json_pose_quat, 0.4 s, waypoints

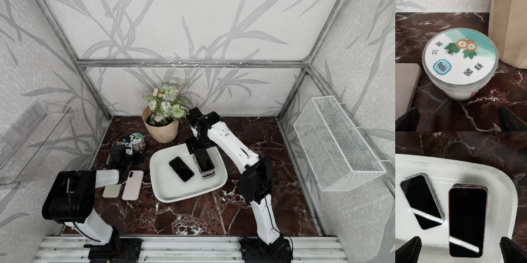R 388 -40 160, 20 10 -98, 37 -93 -2, 87. L 434 317 56, 84 2 -55, 2 -100 0, 88. Camera -60 -28 847, 62 0 -78, 0 -100 0
{"right": {"position": [0.388, -0.040, 0.160], "rotation": [0.029, -0.976, -0.186, -0.108], "gripper": 0.087}, "left": {"position": [0.434, 0.317, 0.056], "rotation": [0.006, -0.880, -0.010, -0.475], "gripper": 0.088}}

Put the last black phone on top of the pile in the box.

{"right": {"position": [0.369, 0.077, 0.083], "rotation": [0.065, -0.930, -0.285, -0.224], "gripper": 0.088}, "left": {"rotation": [0.006, -0.880, -0.010, -0.476]}}
